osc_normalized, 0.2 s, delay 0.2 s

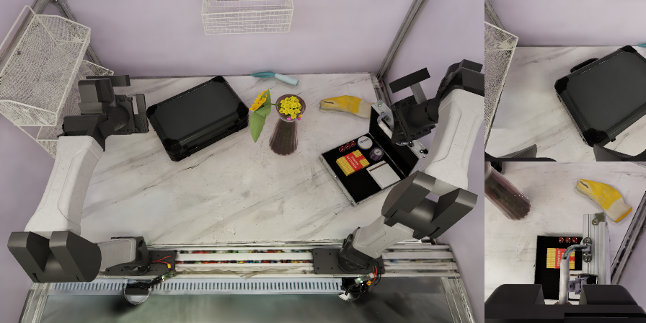R 272 -417 237, 38 24 -89, 45 -89 -4, 9. L 339 308 230, 74 2 -67, 2 -100 -1, 74. Camera -144 -16 887, 48 2 -88, -1 -100 -2

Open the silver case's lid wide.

[0.015, -0.027, -0.002, 0.000, 0.000, 0.000, 1.00, 0.000, 0.000, 0.000, 0.000, 0.000, 0.000, -1.00]
